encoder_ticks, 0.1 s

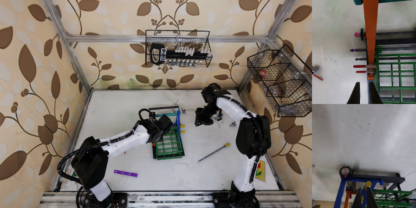R joints 12 115 96 -69 -18 92, 368 -170 106, -3 32 -95, -98 -18 -2, 6. L joints -48 95 71 -51 -24 -47, 287 90 125, 46 9 -88, 6 -100 -7, 13. Camera -130 63 898, 63 0 -77, 0 -100 0
2184,3353,3135,1266,1845,3091,6,1497,3125,2852,1468,1773,1513,13

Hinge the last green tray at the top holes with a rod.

2088,3324,3059,1244,1872,2859,28,1650,3106,2844,1437,1833,1713,13
